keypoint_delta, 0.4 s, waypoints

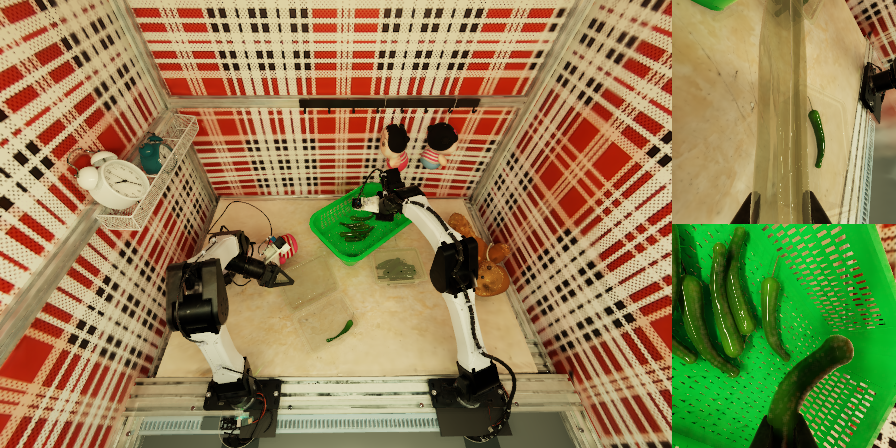R 156 758 693, -22 83 52, 7 -51 86, 13. L -143 761 403, 85 53 -7, 37 -68 -63, 26. Camera 880, 0 77 64, 100 -1 0

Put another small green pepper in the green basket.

R496584541499483529501483518 L500501501498501501502496495
